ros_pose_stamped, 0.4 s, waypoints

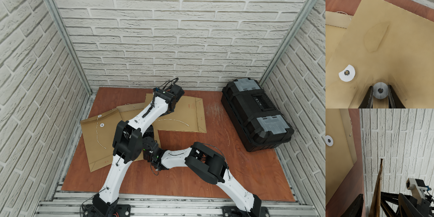R 394 155 127, 99 15 -1, 1 2 100, 52. L 475 86 133, 49 25 -84, 42 -91 -3, 23. Camera -120 70 889, 63 0 -78, 1 -100 1
right_pose: {position: {x: 0.3941, y: 0.1552, z: 0.1268}, orientation: {x: 0.458, y: 0.543, z: 0.529, w: 0.464}}
right_gripper: {position: 0.0523}
left_pose: {position: {x: 0.4751, y: 0.0856, z: 0.1332}, orientation: {x: -0.937, y: -0.203, z: -0.275, w: 0.074}}
left_gripper: {position: 0.0227}

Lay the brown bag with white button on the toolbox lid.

right_pose: {position: {x: 0.3931, y: 0.1562, z: 0.1217}, orientation: {x: 0.455, y: 0.548, z: 0.527, w: 0.463}}
right_gripper: {position: 0.0520}
left_pose: {position: {x: 0.4757, y: 0.0853, z: 0.1334}, orientation: {x: -0.937, y: -0.203, z: -0.277, w: 0.073}}
left_gripper: {position: 0.0000}
